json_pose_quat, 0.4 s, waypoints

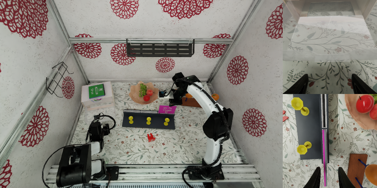R 387 -129 177, 9 26 -96, 99 -8 7, 30. L 288 358 32, 77 19 -60, 23 -97 -2, 73. Camera -115 75 894, 63 -1 -78, 0 -100 0
{"right": {"position": [0.387, -0.129, 0.177], "rotation": [0.065, -0.723, -0.677, -0.124], "gripper": 0.030}, "left": {"position": [0.288, 0.358, 0.032], "rotation": [0.060, -0.890, -0.097, -0.440], "gripper": 0.073}}

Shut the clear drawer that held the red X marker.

{"right": {"position": [0.378, -0.126, 0.175], "rotation": [0.072, -0.720, -0.681, -0.111], "gripper": 0.029}, "left": {"position": [0.357, 0.369, 0.053], "rotation": [0.059, -0.864, -0.104, -0.489], "gripper": 0.074}}
